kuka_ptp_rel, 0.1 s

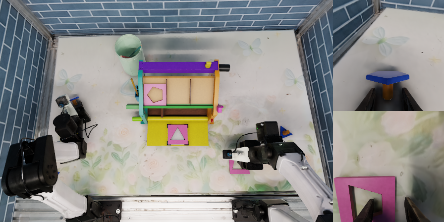R joints 3 81 35 -43 -15 -87, 196 -253 15, 1 26 -97, 100 -1 1, 43. L joints 15 117 30 60 -3 -2, 414 422 13, 85 27 -46, 31 -95 1, 39. Camera 154 18 868, 26 2 -97, -1 -100 -2

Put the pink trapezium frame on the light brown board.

R: PTP_REL {A1 -0.04, A2 0.10, A3 0.14, A4 -0.16, A5 0.33, A6 -0.08}
R: GRIP(38.3)
L: GRIP(34.6)
